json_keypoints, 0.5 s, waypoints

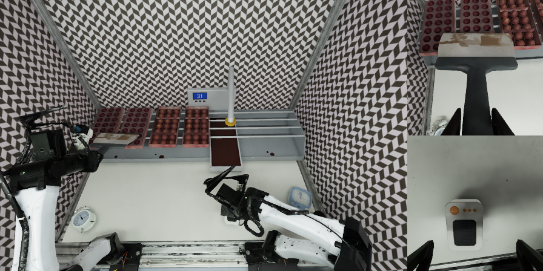R 140 -183 100, 30 -5 -95, -15 -99 0, 92. L 254 336 323, 67 -2 -74, -6 -100 -3, 34. Camera -112 -53 879, 64 1 -77, -1 -100 -1
{"right": {"points": [103.1, -176.7, 214.3, 148.2, -127.8, 99.9, 131.0, -238.1, 100.4]}, "left": {"points": [174.0, 337.8, 411.6, 252.9, 309.1, 321.7, 256.0, 362.7, 323.3]}}

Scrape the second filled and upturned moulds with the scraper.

{"right": {"points": [103.1, -176.7, 214.3, 148.3, -127.2, 99.9, 130.9, -238.6, 100.4]}, "left": {"points": [226.3, 201.8, 404.8, 309.1, 191.2, 318.1, 309.2, 211.2, 318.1]}}
